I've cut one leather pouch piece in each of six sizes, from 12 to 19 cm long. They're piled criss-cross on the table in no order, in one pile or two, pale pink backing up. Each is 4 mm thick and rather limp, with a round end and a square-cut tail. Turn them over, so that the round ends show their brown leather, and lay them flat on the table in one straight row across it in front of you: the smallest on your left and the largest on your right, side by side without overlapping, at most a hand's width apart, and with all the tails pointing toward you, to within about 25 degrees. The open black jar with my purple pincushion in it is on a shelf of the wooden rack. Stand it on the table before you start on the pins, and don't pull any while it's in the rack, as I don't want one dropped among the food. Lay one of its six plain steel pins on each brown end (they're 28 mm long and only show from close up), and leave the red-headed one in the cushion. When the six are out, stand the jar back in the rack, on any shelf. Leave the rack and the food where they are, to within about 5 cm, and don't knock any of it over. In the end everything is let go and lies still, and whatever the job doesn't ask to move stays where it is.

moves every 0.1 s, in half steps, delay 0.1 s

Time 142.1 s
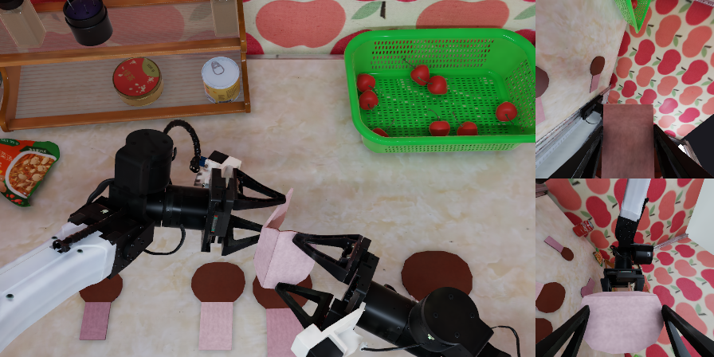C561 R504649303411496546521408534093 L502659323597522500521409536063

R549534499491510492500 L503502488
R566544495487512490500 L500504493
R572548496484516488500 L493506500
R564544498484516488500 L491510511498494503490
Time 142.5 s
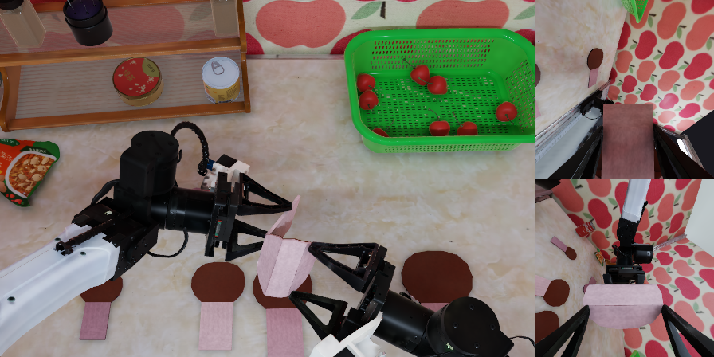C561 R509650300411496545521408534094 L504657319598521494521409536063

R544522482488504493500 L490526536502482508490
R523508481493498496500 L492536549504474512490
R510504483496494500500 L493536547504474512490
R499504486497492501500 L493534547504476512490
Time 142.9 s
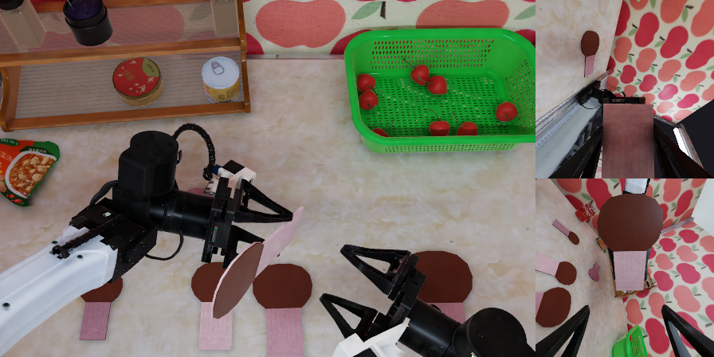C561 R519654301417503555520409536094 L504654314597516485521409537063

R497490486502492504500 L495534544503476511490
R495480485505492508500 L497530536504480509490
R495476485507492509500 L499522525504484509490
R494472487508492510500 L499514518504490505490
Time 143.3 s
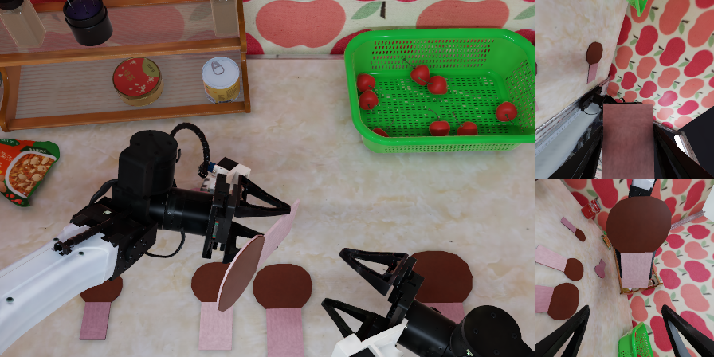C561 R520658301417509555517410540094 L504657318598519491521410538063

R494476487507492509500 L498510511502494504490
R494480490505492508500 L499506506
R497484493503494507500
R498488496
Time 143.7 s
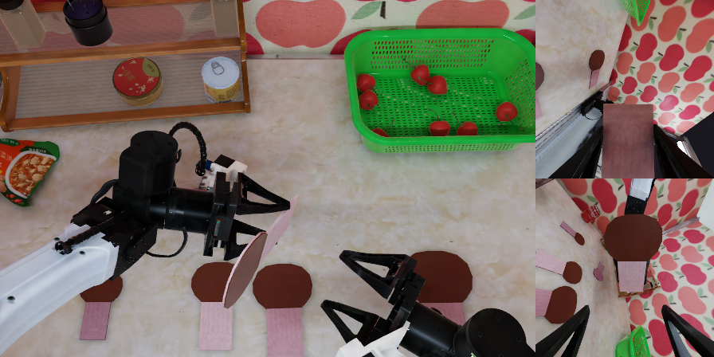C561 R519656300415506553518409538094 L503658320598522496522410537063

R500494500
hold
hold
hold
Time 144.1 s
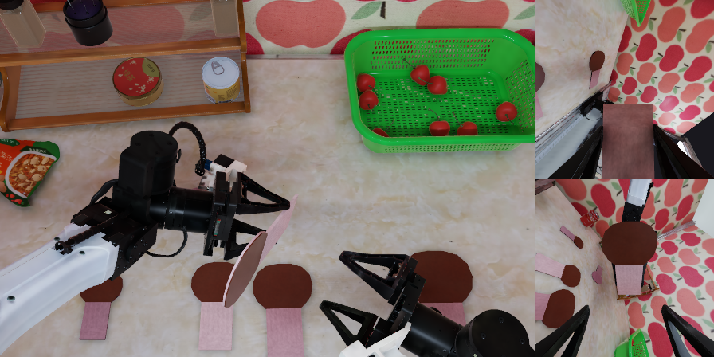C561 R519654299414504551519409538094 L503658320598522496522410537063

R502502504
hold
hold
hold
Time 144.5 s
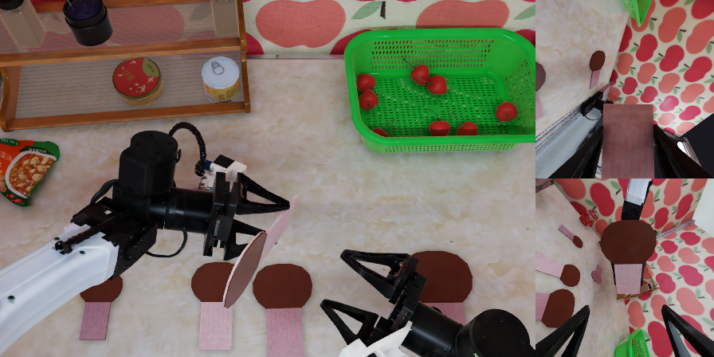C561 R519654299415504552519410538094 L503659320597522496522410538063

hold
R491500504
R483500506502500501500
R462494517503498502500
R445484526507496504500
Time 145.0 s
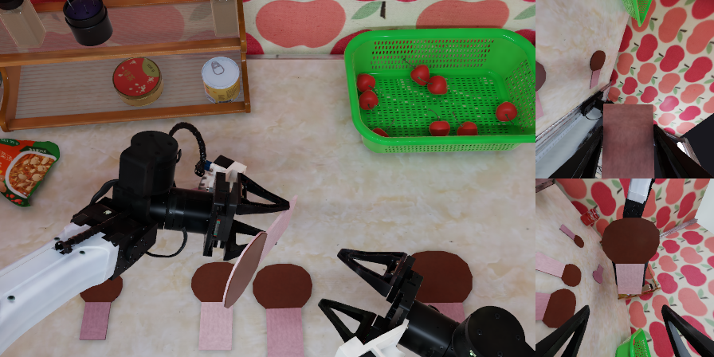C561 R518656300414505551518410539094 L503659320597522496522410538063

R432470536512496507500
R424446541518498513500
R431426538524498519500
R441426532525500520500
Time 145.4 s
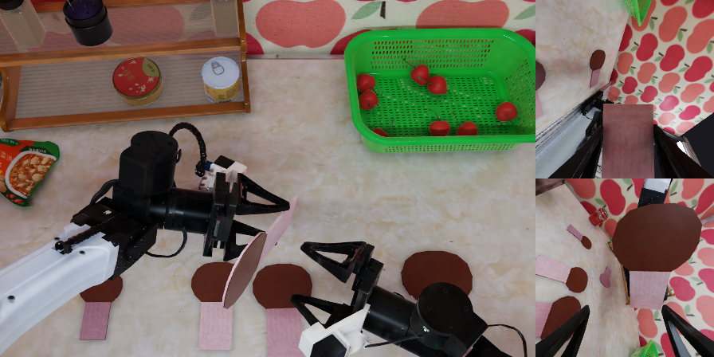C561 R507662305413512547512411545094 L503659320597522495522410538063

R460430525522502518500
R468444518518502513500
R473454514514502511500
R473464514512502507500
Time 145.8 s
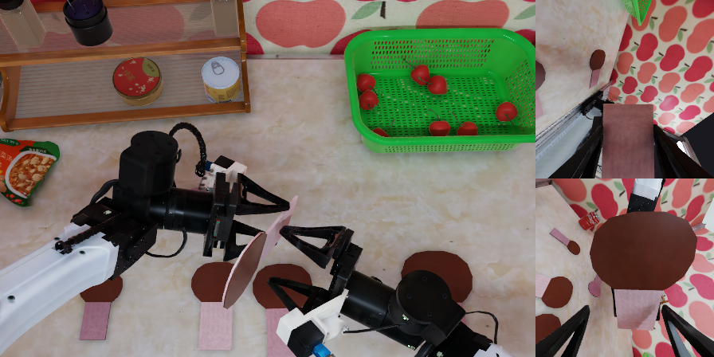C561 R501657308412504547517410539094 L503659320597522495522410538063

R475474515509502505500
R476478513509502505500
R482482510509502505493
R486486508507502504493
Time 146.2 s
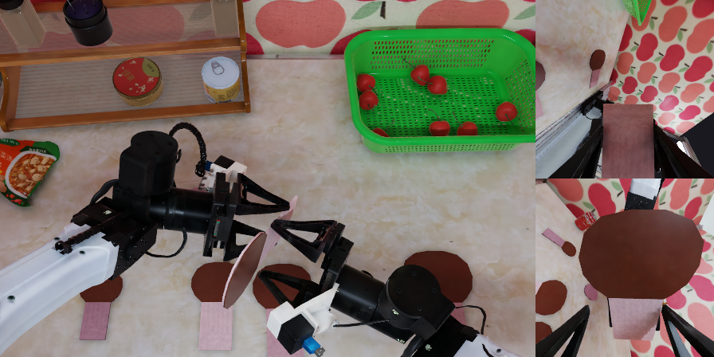C561 R498656310412503547518409538092 L503659320597522495522410538063

R490480506507502504463
R491482504505500503467
R491492499503500499483 L502496501
R489500496501498498492 L501494503
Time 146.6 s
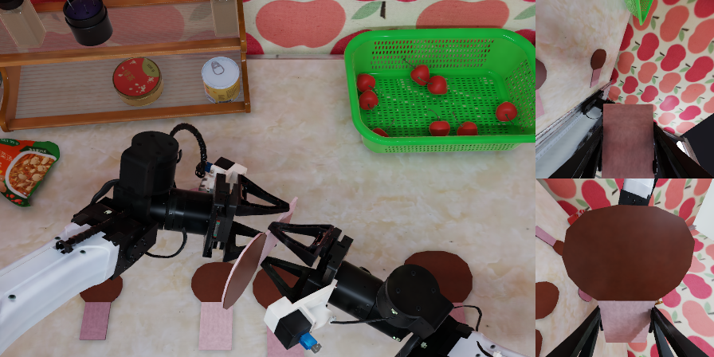C561 R498654312413499549521409535063 L503659320597522494523410538063

R489500496501498498492 L501494503
R490500497501498498492 L501494503
R490500497 L502494501
R490500497 L502496501
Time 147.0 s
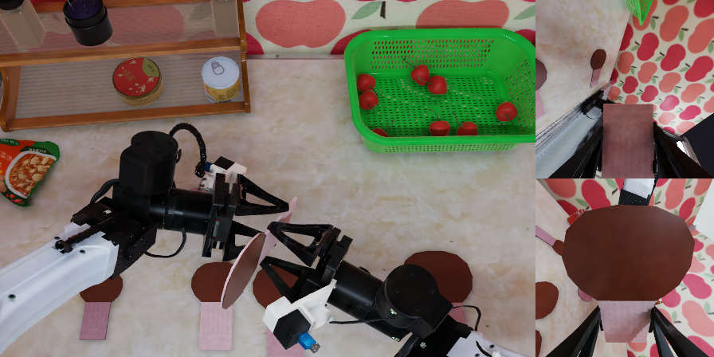C561 R498654312413499550521409535063 L503659320597522494522410538063

R493500496 L502496501503498499525
R494500494 L502496501503498499525
R496500495 L502498501503498499517
R506498506
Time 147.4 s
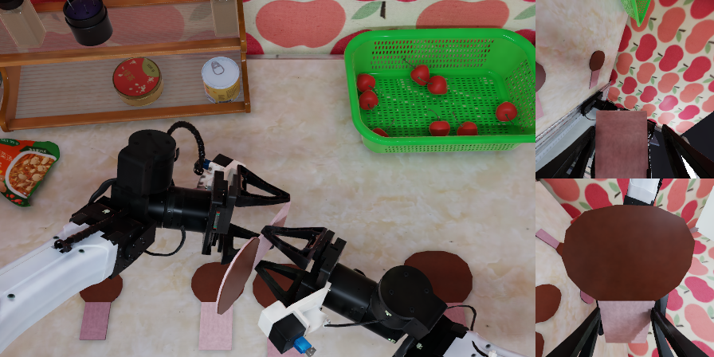C561 R496655310412500547520409536063 L503658321598521496521410537086

R508496510 L500502496
R508496507 L500502496
R513496501 L489500496
R521498496 L477498496
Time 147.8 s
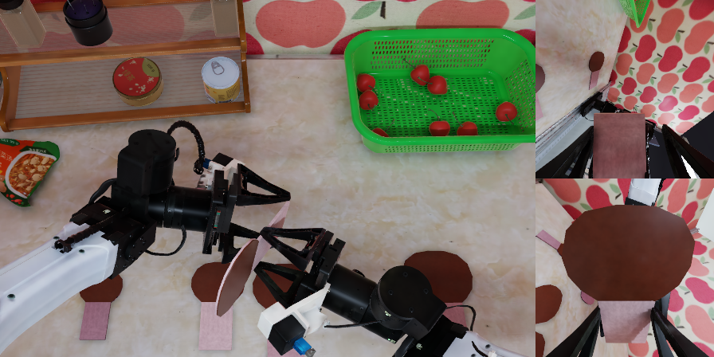C561 R495655310412500547519409536063 L503658321598521496521410537086

R537502489493504500490 L453498500505500503500
R548512482483504497490 L432500504510498506500
R551532484461508495490 L429514509524498514500
R547550488443510494490 L440526511534500520500
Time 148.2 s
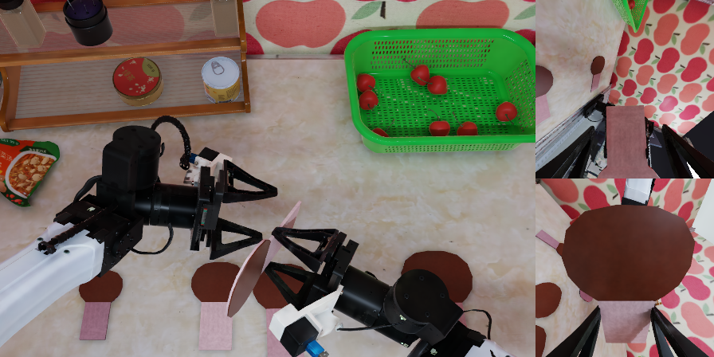C561 R500652309412499548521409536063 L497657323597523501522408533086

R545576492417518490490 L449540516550506530484
R549594496399524486490 L447552527563506540484
R557600499378538486490 L434564540578512556491
R566602502367552486490 L426580547589520569500
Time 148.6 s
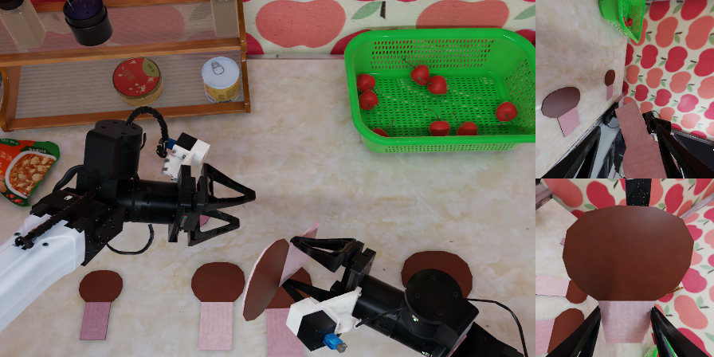C561 R506657307415518550521426563063 L490660327594534508534406508071

R575612496359568483490 L416592550593536583500
R583624489356580480490 L409608551590548595500
R589628483358590476490 L404614548580568604500
R596626480365600473490 L399614545573582608500
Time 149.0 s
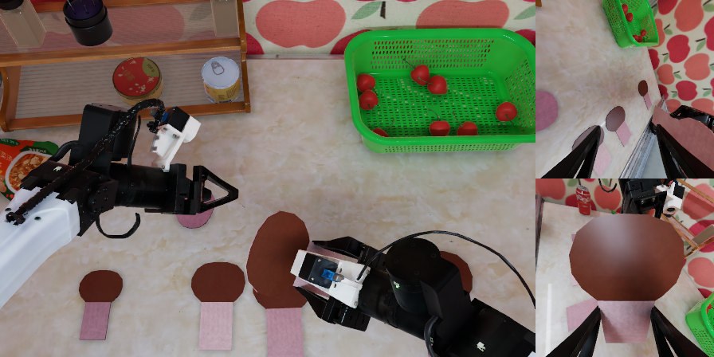C561 R513668308432556548540473588063 L480669337578560520562432460071

R598618477377608468490 L396610543560600610500
R596606471386612465490 L392610533547612612500
R592592471404608462490 L394604525530620606500
R587578471418604458490 L395598516515622600500
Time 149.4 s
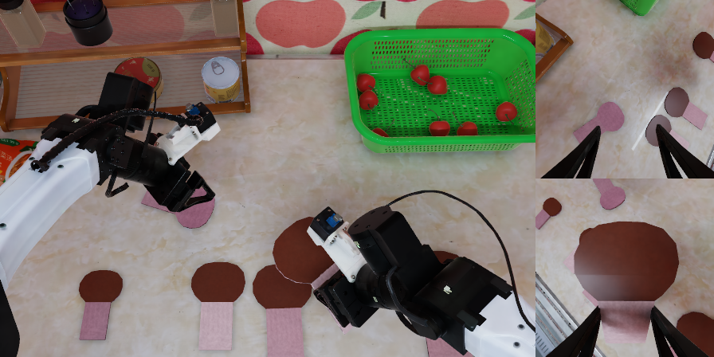C561 R523684308463588528577512563063 L469681349548586520556488418071

R577570472436590459490 L405586506500616586500
R569564474449580460490 L413576497489610577500
R560570478462564466490 L426562488482594561500
R551574481471550471490 L437554481476580551500
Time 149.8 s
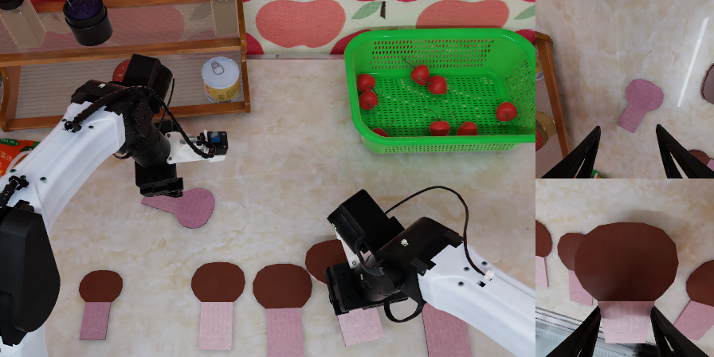C561 R532695305488599507597511521063 L458691358517598513507512401071

R539572486483534478490 L449542472474556536500
R530572488490522485490 L460536469475540527500
R525558489496514488490 L472528465475524518500
R520546493499508490490 L478524466478514513500
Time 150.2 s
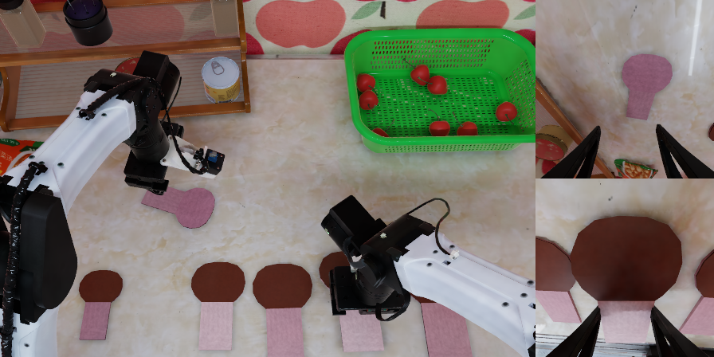C561 R535704304496600499600504506063 L453694360504600509481510402071

R518528497500506493490 L483524466479508508500
R519520495500506493490 L485526466480506507500
R521516492498504492490 L487526467478504506500
R523514488496504491490 L487526467479502504500
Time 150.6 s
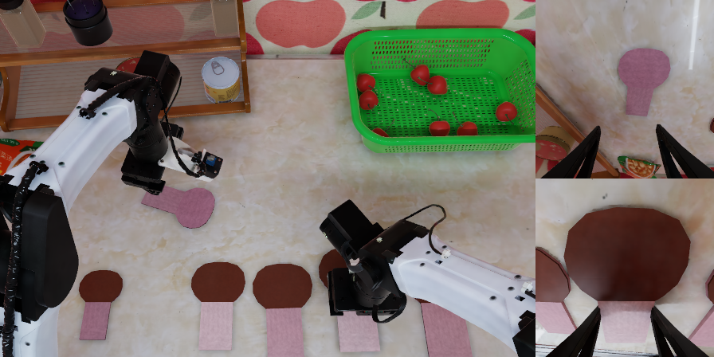C561 R534708305495600500600505504063 L452694359501600508475508403071

R525514485494504490490 L490522471482502503500
R525514485494504490490 L493512477487502502500
R523512486494504490490 L497504482492500502500
R515508490497502493490 L499504490
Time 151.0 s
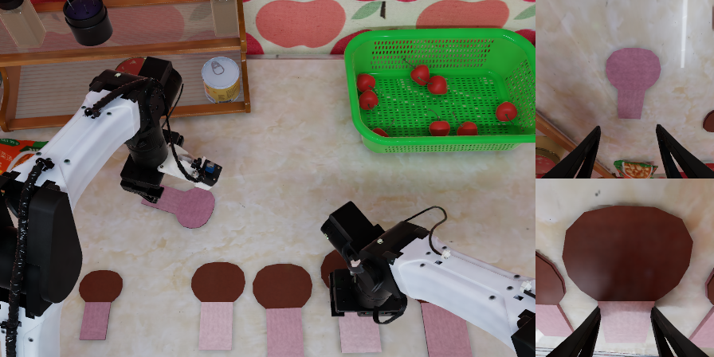C561 R536709305497600500600503503063 L451697356499600501473501404071

R510504494 L499502495
R505500496 L499502497
L502502501
hold
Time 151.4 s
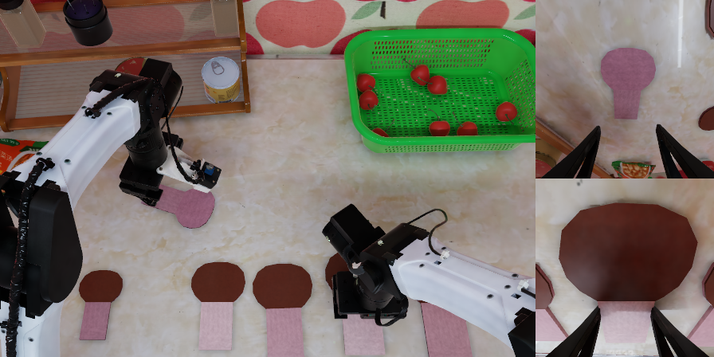C561 R537710304499600499600501502063 L451697355498600499473499404071

hold
hold
hold
hold
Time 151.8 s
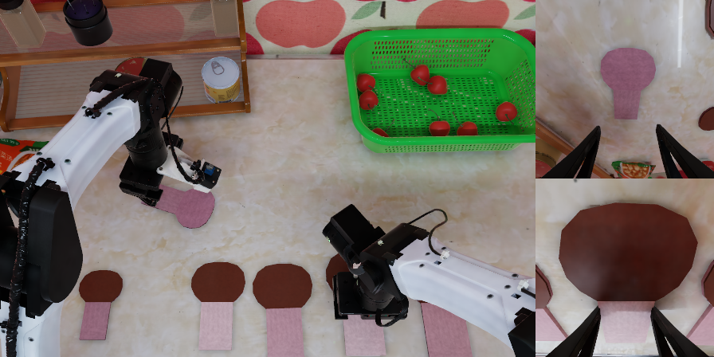C561 R537710304499600498600501502063 L451697355498600499473499404071

hold
R499498502500500500530 L494510506501504498500
R499498502500500500530 L489520510501508498500
R497486501500500500520 L487542513501510498500
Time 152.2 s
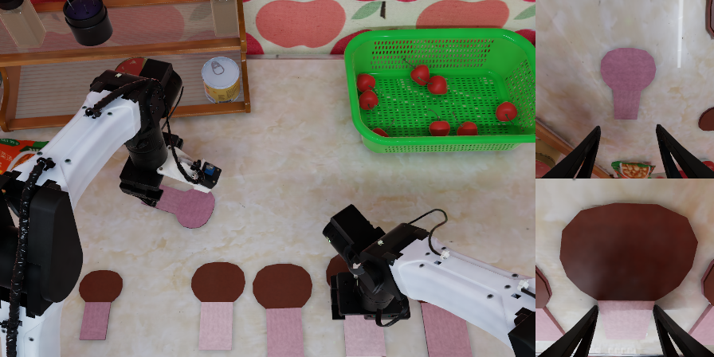C561 R538710303500600498600500502081 L451697355498600499473499404071

R496474502 L482562515501512498500
R495442504 L484564511501510498500
R495412504 L491556511501508498500
R496392502504500505492 L497538512504506498500
